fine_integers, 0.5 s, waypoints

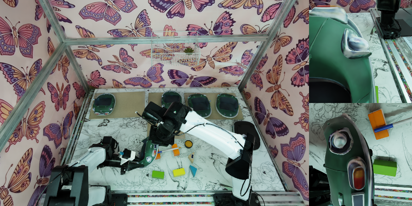R 198 61 221, 3 26 -97, -13 -96 -26, 24. L 140 133 130, -6 -98 -20, -100 6 -1, 19. Camera -116 61 883, 63 1 -77, -1 -100 -2
19754,6109,22111,-28726,1972,-207,2416,13989,13345,13044,12991,-13950,10811,1890

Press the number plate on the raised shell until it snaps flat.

19148,5113,24311,-28419,1746,-139,2446,13789,13368,12876,13063,-13839,10691,0
